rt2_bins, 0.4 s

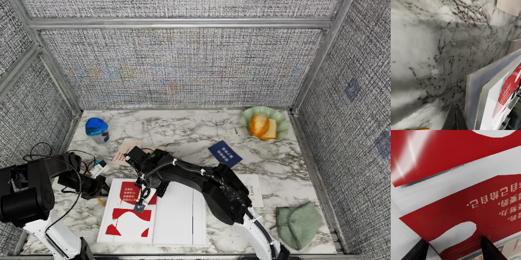R 265 123 56, 9 23 -97, 33 91 25, 64. L 257 286 31, -1 -63 -78, -1 -78 63, 0. Camera -124 -53 888, 64 0 -77, 0 -100 0

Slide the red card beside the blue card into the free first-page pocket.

0 128 128 128 128 128 128 79 128 128 128 128 128 128 255
